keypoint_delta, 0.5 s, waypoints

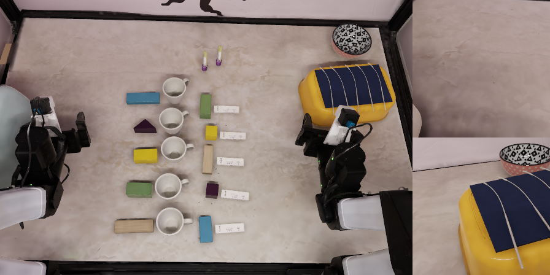R 312 750 371, 12 26 96, 99 6 -14, 85. L -325 767 377, -10 39 91, 99 0 11, 85. Camera 852, 3 92 40, 100 -3 0

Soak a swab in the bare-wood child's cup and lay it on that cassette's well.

R511486510556534481432524500 L503499510526500482553500519
